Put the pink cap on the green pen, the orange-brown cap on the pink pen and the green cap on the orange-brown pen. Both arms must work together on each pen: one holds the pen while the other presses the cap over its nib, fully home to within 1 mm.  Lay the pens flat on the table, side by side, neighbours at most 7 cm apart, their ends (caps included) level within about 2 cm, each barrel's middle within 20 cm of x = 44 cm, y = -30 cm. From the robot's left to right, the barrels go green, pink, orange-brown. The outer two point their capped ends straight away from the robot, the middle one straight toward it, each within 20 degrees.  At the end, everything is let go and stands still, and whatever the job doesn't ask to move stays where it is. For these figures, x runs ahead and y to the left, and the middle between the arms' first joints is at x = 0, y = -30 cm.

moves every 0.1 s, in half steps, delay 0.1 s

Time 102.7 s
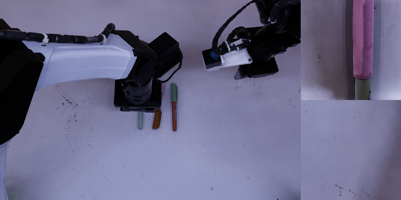C558 R550644360476594525479470593037 L494666349498597522600503499031

L510380480518500480500
L509396473520500478500
L505412472523498477500
L502430476523498477500
L509438484526496474500
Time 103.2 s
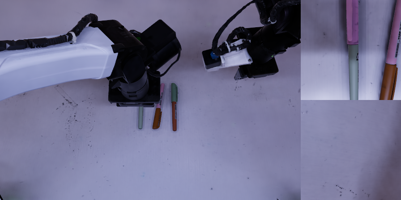C558 R550644359476594525479470593037 L494653344505596529600496498031

L517438492529496470500
L521438499532498467500
L522438504532498465500
L521438506532498465500
L525434507532498467500
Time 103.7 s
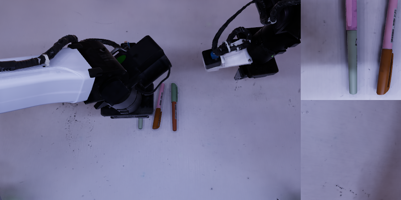C558 R550644359476594525479470593037 L493651339513592538599488497031

L527432507529498468500
L525430507524498471500
L521430506521498475500
L517436507518498480500
L515444506515498481500
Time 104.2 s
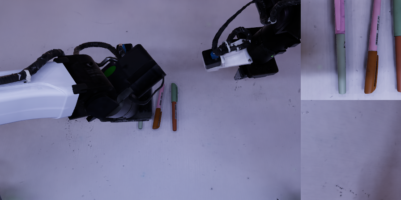C558 R550644359476594525479470593037 L495648338520587545598480496031

L512450507512498485500
L512452509512498485500
L512452507512498485500
L514452508512498485500
L512456507510500486500
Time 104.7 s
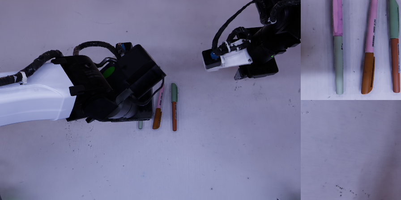C558 R550644359476594525479470593037 L495646338521585548598478496031

L511468507507500489500
L507482506503500495500
L505490505
L505494503
L505494503
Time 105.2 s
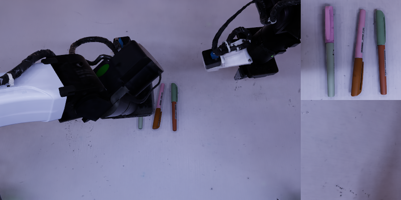C558 R550644359476594525479470593037 L496642338525583550596474495031

L503494503
hold
hold
hold
hold
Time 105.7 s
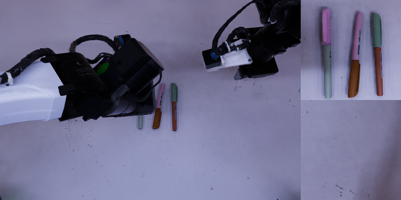C558 R550644359476594525479470593037 L497641338526582551596473495031

hold
hold
hold
hold
hold
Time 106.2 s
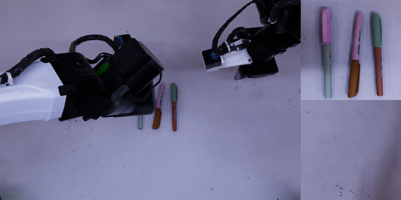C558 R550644359476594525479470593037 L497641338526582551596473495031

hold
hold
hold
hold
hold
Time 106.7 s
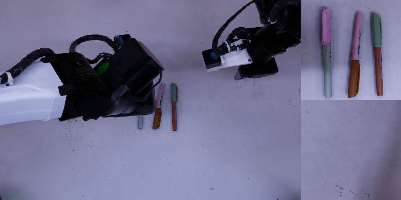C558 R550644359476594525479470593037 L497641338526582551596473495031

done
